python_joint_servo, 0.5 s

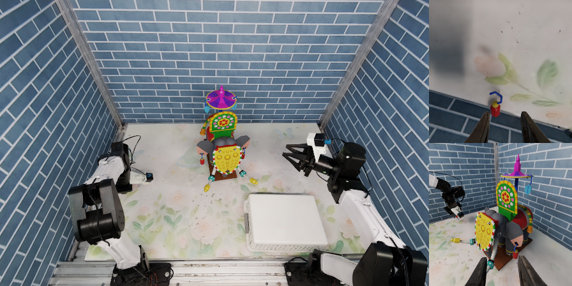R joints -10 68 46 14 -70 -8, 325 -206 302, 50 86 -5, 86 -51 0, 34. L joints 16 98 66 -49 -14 90, 308 435 65, 7 28 -96, -95 -26 -15, 36. Camera -123 63 882, 64 -2 -77, -1 -100 1
right.servo_j([-0.175, 1.193, 0.795, 0.237, -1.229, -0.143])
right.gripper.move(0.034)
left.servo_j([0.274, 1.711, 1.148, -0.856, -0.247, 1.577])
left.gripper.move(0.036)

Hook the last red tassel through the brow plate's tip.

right.gripper.move(0.035)
left.servo_j([0.374, 1.929, 1.368, -0.947, -0.375, 1.731])
left.gripper.move(0.035)
